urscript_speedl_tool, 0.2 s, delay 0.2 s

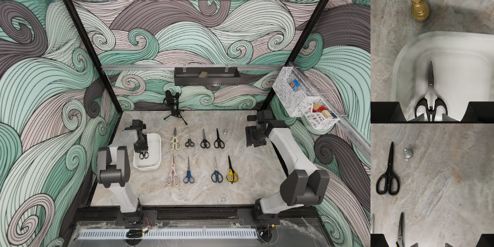R 369 723 445, -1 92 40, 100 0 2, 41. L -265 842 472, -6 96 29, 98 0 20, 28. Camera 878, 0 76 65, 100 0 0

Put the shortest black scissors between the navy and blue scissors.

speedl(in_tool([0.000, 0.000, 0.000, 0.00, 0.00, 0.00]), a=5) # right
rq_move(117) # right
speedl(in_tool([0.004, 0.001, 0.000, 0.00, 0.00, 0.00]), a=5) # left
rq_move(162) # left
